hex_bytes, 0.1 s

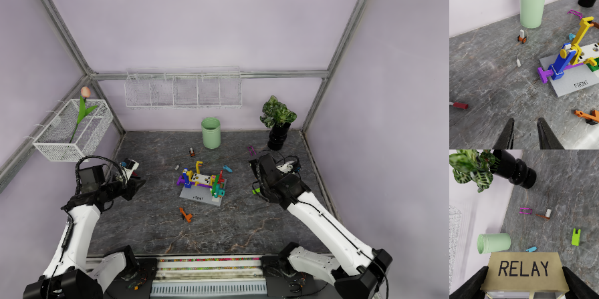R 158 616 410, 13 62 78, 33 71 -62, 80. L -346 692 398, 41 61 68, 85 1 -52, 23. Camera 878, 0 77 63, 100 0 0

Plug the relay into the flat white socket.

78B78E7DD82E80A77294A800800800800800800BC9
